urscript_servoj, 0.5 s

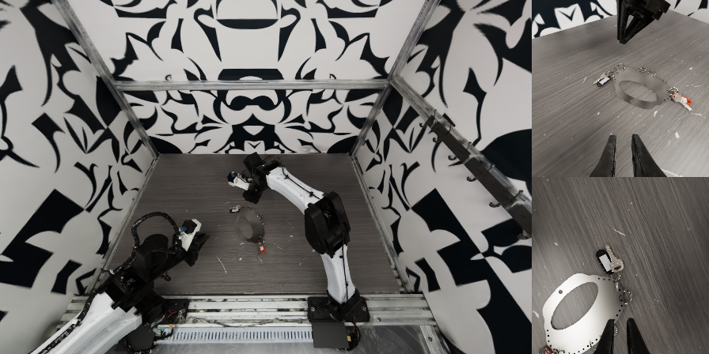R joints 36 122 107 -54 -14 -32, 388 11 112, 14 39 -91, 93 -36 -1, 13. L joints -30 28 16 -14 5 4, 207 158 136, 69 -55 -47, -62 -78 0, 17. Camera -54 -53 802, 63 -1 -78, -1 -100 1
servoj([0.6198, 2.1314, 1.8605, -0.9472, -0.2500, -0.5541]) # right
rq_move(219) # right
servoj([-0.5300, 0.4941, 0.2832, -0.2434, 0.0827, 0.0611]) # left
rq_move(210) # left

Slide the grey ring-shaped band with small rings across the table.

servoj([0.6213, 2.0954, 1.8515, -0.9715, -0.2598, -0.5576]) # right
rq_move(218) # right
rq_move(208) # left
